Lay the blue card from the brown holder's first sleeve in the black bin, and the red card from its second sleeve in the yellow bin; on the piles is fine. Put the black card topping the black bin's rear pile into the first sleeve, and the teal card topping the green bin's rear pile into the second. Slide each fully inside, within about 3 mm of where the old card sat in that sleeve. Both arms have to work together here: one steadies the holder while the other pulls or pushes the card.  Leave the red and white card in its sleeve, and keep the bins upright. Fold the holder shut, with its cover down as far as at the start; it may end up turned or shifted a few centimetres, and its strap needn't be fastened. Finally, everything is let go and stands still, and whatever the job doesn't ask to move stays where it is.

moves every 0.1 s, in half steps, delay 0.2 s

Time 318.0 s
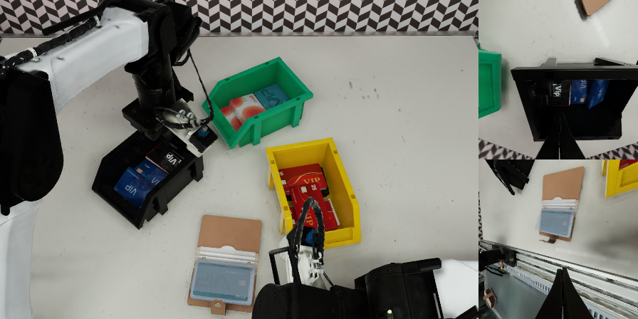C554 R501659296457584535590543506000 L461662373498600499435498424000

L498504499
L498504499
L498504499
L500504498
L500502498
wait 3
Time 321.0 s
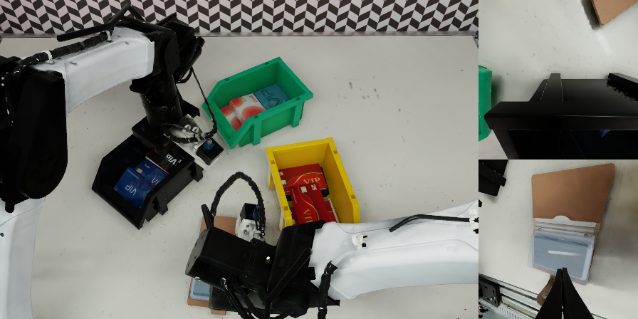C554 R489674311472591531595530500000 L465672371506600495435500424000

R506516501
R508518500
R506514501
R504508499
hold
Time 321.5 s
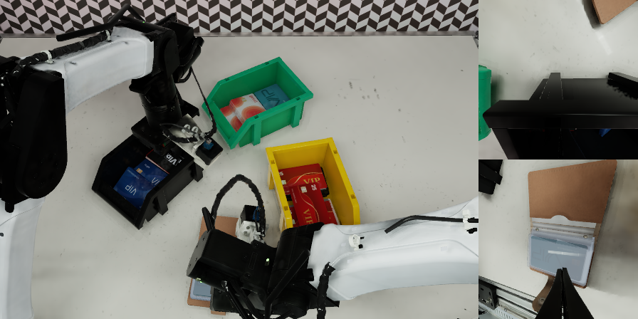C554 R490676311472591531596529500000 L464672371506600495435500424000

hold
hold
R502504500 L500506500
R502506500 L500512500
R502506500 L500518500
R502506500 L500518500
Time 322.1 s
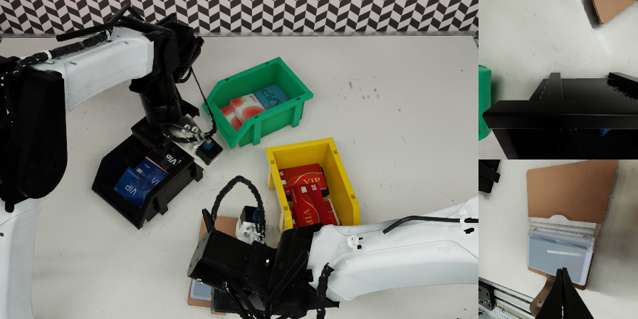C554 R490676311472591531596529501000 L464672371506600495435500424000

R504506499 L500518502
R504506499 L500518502
R504506499 L503518503
R504506499 L500516502
R504506499 L500514502
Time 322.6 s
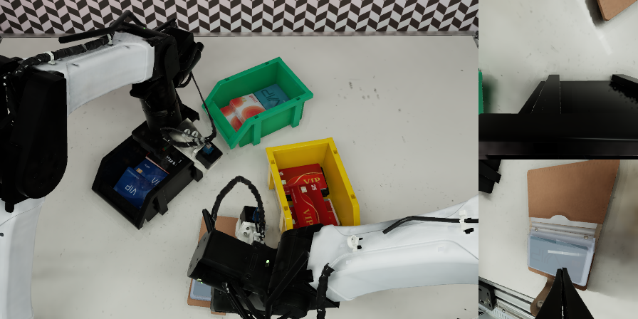C554 R490676311472591531596530501000 L464674371506600495435500424000

R504506499 L500512500
R504506499 L500512500
R504506499 L500512500
R504506499 L500512500
R504506499 L500510500
R504506499 L500510500
R502498500500502500500 L497510495
R500492500500502502500 L491510490
R498484500501502504500 L488510484
R496478501502502508500 L483510481
R504464493501502504500 L480510476
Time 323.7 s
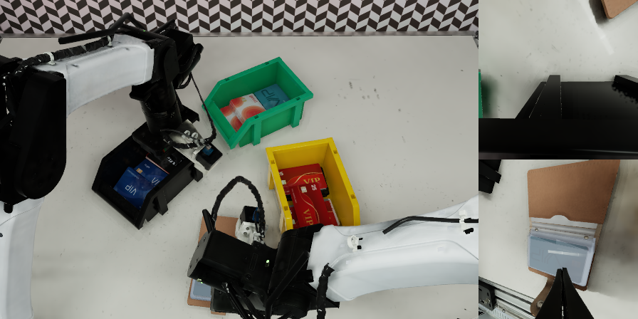C554 R490676311471591531595530501000 L464675371507600496435502424000

R511450485500502502500 L476510471493500506500
R518436479500502500500 L472510468491500506500
R517424477500502500500 L468510462490500509500
R520422464502500510500 L468510462488500509500
R525430457506500517500 L471510466488500511500
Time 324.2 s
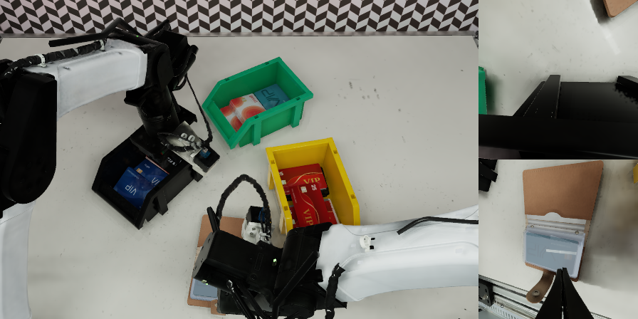C554 R493674309474592530596527501000 L464675371511599500435507425000

R530440456509500520500 L474510469486500512500
R526460473508504515500 L474510469486500512500
R520468483507506513500 L474510469486500512500
R516468488507506513500 L474510469486500512500
R517466484508504515500 L474510469486500512500
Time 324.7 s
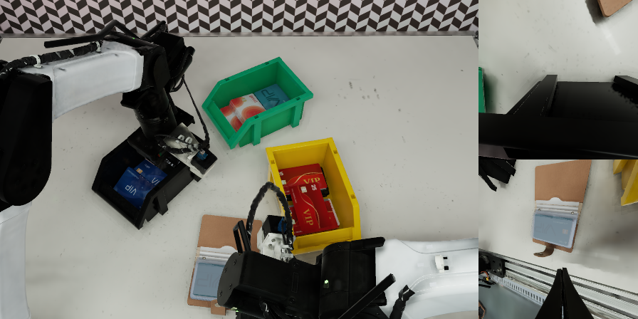C554 R497665301466589530594534505000 L463675370511599500435508425000

R513464487508504515500 L474510469486500512500
R510466491507504513500 L474510469486500512500
R511470493507506513500 L474510469486500512500
R511472493507506511500 L474510469486500512500
R510470491507504511500 L474510469486500512500
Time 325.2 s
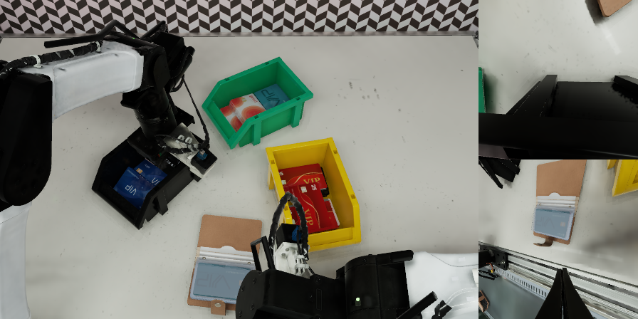C554 R500663297462587531592538507000 L463675370511599500434508425000

R507470494507504511500 L474510469486498512500
R506474499507506511500 L474510469486500512500
R505478503506506509500 L474510469486500512500
R503478505506506507500 L474510469486500512500
R499478506504506507500 L474510469486498512500
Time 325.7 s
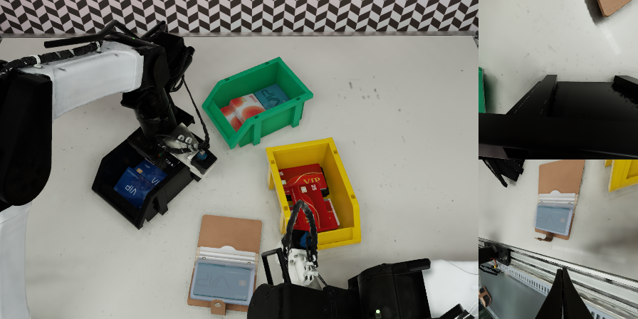C554 R502662295459586532591540508000 L463675370511599500434508425000

R499476506504504507500 L474510469486498512500
R499476504504504507500 L474510469486498512500
R499478504504504507500 L474510469486498512500
R497484503503502505500 L474510469486498512500
R497490503 L476510469486498512500
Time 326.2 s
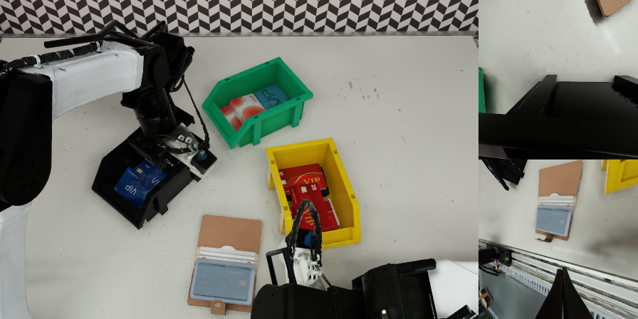C554 R502661295459585533591541507000 L463675370511599500434508425000

R496494501 L474510469486498512500
R496494499 L474510469486498512500
R496494499 L474510469486498512500
R496494499 L474510469486498512500
R496494499 L474510469486498512500
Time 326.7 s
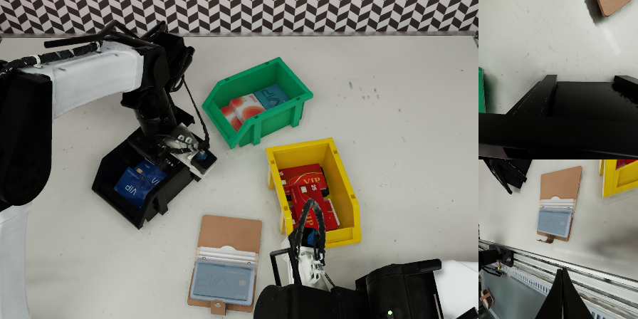C554 R502660296458584535590542507000 L463675370511599500434508425000

R496496499 L474510469486498512500
L474510469486498512500
L476510469486498512500
L474510469486498512500
L471510464486498512500
L468510460486498512500
L462510456486498512500
L462510454486500512500
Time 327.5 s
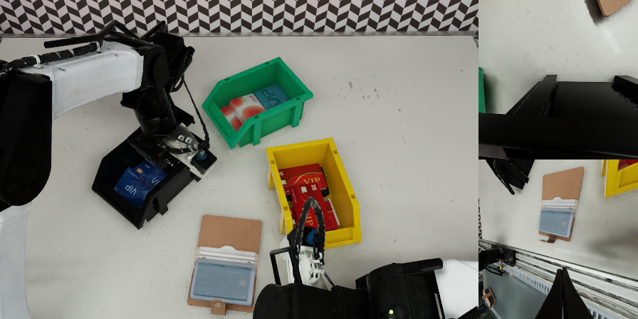C554 R502659296457584535590543507000 L463675370511599500434508425000

L465510457486500512500
L465510459486500512500
L465508457486500512500
L467508459486498512500
L470508462487498513500
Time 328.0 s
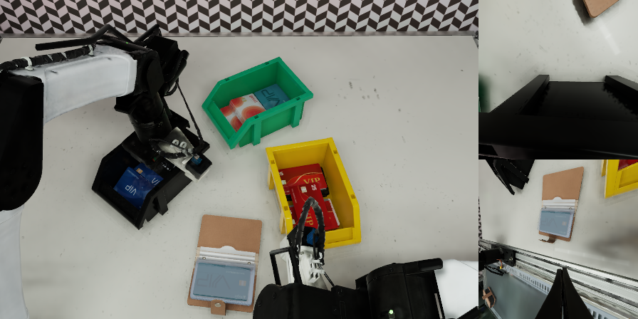C554 R502659296457584535590543507000 L461675368512599500434508425000

L474508467487498513500
L474508467489500513500
L474508467489500513500
L474508467488500511500
L474508469487498513500
L474508469487498513500
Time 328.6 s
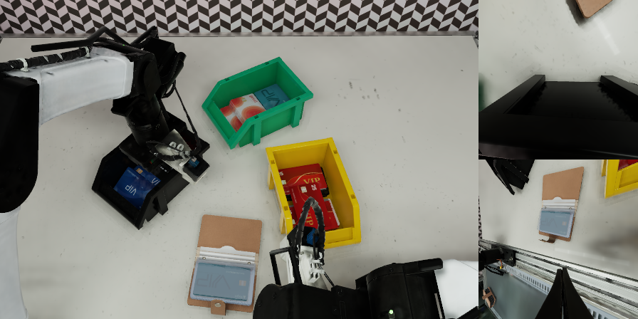C554 R502659296457584535590543507000 L461675367512599500434508425000

L474508469487498513500
L482508478487500513500
L488506484487500513500
L489492488490498511500
L489478490496498509500
L492464492503500505500
L493452496507498502500
L494438499511498502500
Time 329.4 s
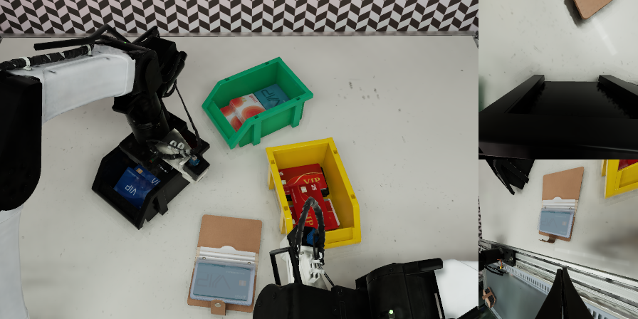C554 R502659296457584535590543507000 L460675367511599498434506425000

L497426503516498500500
L496426507514498505540
L494434508509498512540
L492442508504498517540
L491448506501498520523
